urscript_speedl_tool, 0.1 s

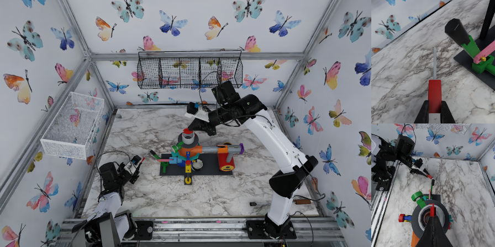R 21 536 414, -79 61 4, -2 -8 100, 2. L -239 795 391, 36 44 83, 78 34 -52, 16. Camera 881, 0 77 63, 100 0 0

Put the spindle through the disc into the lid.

speedl(in_tool([0.000, 0.000, 0.000, 0.00, 0.00, 0.00]), a=5) # right
rq_move(255) # right
speedl(in_tool([0.072, -0.054, 0.005, 0.21, 0.26, 0.62]), a=5) # left
rq_move(255) # left
